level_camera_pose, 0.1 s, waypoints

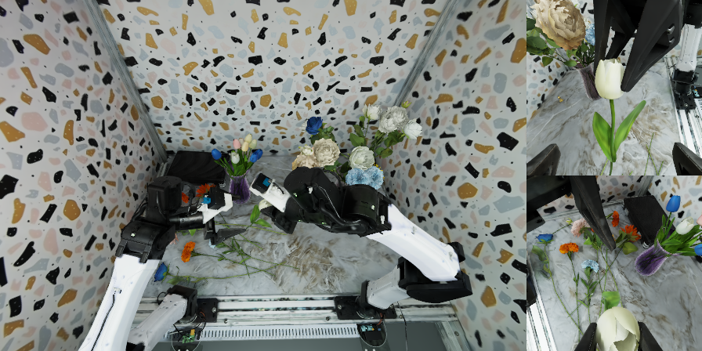R 17 483 302, -63 63 45, 44 -19 88, 30. L -61 504 291, 93 28 25, 20 20 -96, 86. Camera 881, 1 76 64, 100 -1 0
R504621326437563545544481588030 L485626323593528525520520404086

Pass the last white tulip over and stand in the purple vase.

R504621326437563545543481588025 L493631327592528526521519404068
